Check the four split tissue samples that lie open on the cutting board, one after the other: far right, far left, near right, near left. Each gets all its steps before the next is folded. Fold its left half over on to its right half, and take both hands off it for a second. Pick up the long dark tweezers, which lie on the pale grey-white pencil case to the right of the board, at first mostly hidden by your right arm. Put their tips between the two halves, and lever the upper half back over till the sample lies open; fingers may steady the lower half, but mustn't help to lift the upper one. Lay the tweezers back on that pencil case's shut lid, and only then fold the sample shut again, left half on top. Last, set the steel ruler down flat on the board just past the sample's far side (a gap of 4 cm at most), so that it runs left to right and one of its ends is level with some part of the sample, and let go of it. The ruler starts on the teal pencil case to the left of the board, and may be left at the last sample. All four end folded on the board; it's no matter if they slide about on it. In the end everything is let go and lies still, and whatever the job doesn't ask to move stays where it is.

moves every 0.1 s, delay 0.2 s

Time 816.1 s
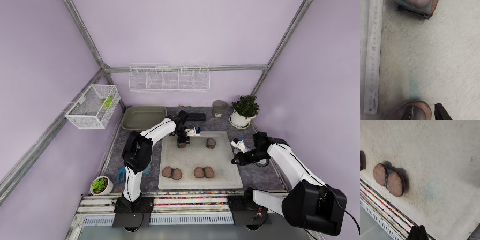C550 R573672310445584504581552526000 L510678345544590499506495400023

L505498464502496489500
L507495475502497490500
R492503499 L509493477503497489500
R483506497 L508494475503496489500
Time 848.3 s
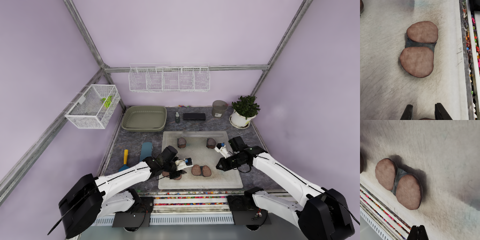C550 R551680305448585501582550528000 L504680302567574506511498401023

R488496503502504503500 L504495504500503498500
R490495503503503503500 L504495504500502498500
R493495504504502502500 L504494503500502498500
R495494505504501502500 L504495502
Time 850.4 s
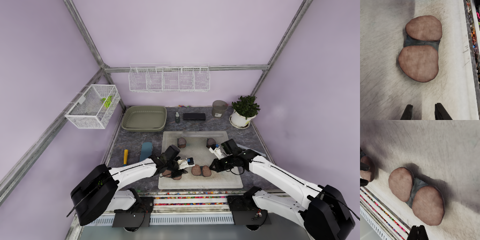C550 R540683304445583503581553527000 L506688303565576502509495400023

R496522502 L511521502503499500500
R498518501 L506518501
R499516502 L504511501
R500515501 L504506500
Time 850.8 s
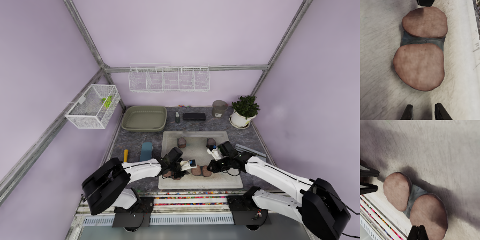C550 R539687305445583504581553526000 L509693304565576502508497400023

R501517500 L503506499
R502517499 L502507498
R503515499 L501507499
R505515499 L500506499
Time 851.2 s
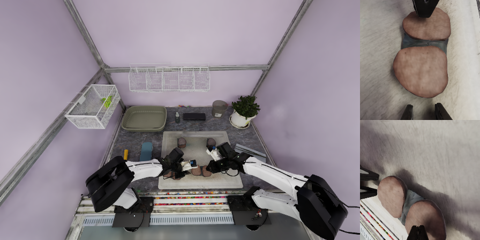C550 R539690306444583505581553526000 L511693304565576504508498400023

R506515499 L500505499
R506513498 L500504498
R505511497 L500504498
R505510497 L499505498
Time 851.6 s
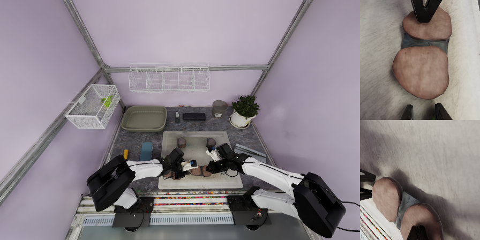C550 R539691306444583505581553526000 L511694304565576504508498400023

R505510497 L498505499
R505510497 L497504499
R505510497 L498502499
R505510497
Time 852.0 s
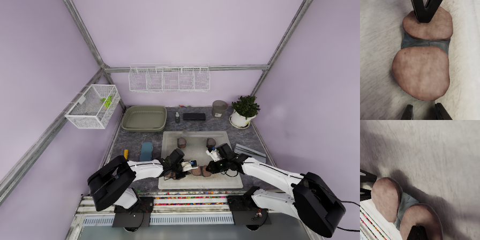C550 R539692306444582505580553526000 L511695304565576505510498400023

R505509497499500497500
R505509497499500497500
R505509497499500497500
R506508497499500496500 L508499498
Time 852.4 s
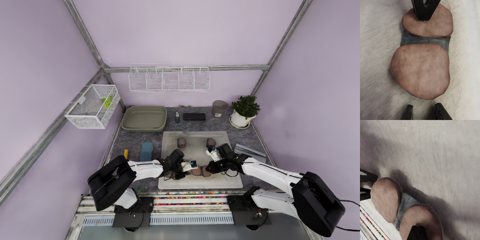C550 R538692306443582505580554527000 L511695304564576505510498400023

R506508497498501496500 L515499496500500498500
R506508497498501496500 L517498498
R505508496498501497500 L516496503
R505508496498501497500 L510490505
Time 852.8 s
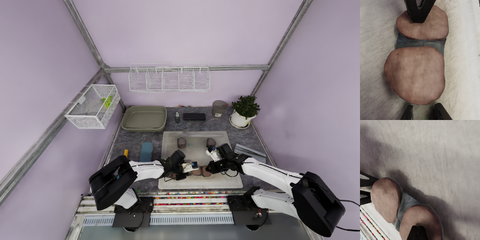C550 R538692306443582506580554527000 L513695302565576504508498400023

R505508496498501497500 L508484505
R506508496498501496500 L508477504
R506508496498501496500 L508470504501500497500
R506508496498501496500 L512462505502500495500
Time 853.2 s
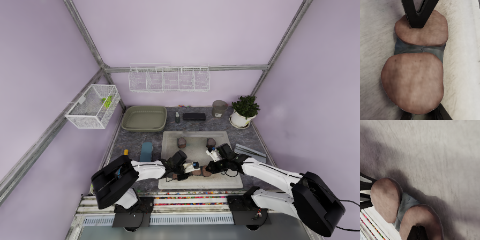C550 R538692306443582506580554527000 L514695302564577504510497401023

R505508496498501497500 L515458505502501494500
R505508496498501497500 L521458505502501494500
R505508496498500497500 L526458505503501493500
R506508496498501496500 L535459506503501493500
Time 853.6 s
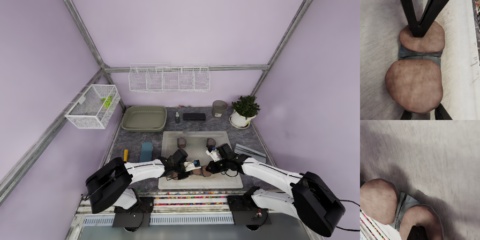C550 R538692306443582506580554527000 L514689303563578504511496401023

R506508496498501496500 L542458507504502491500
R506508496498500496500 L552461508504502490500
R505508495498500496500 L561467507504503488500
R514497493498500497500 L560476504504505488500
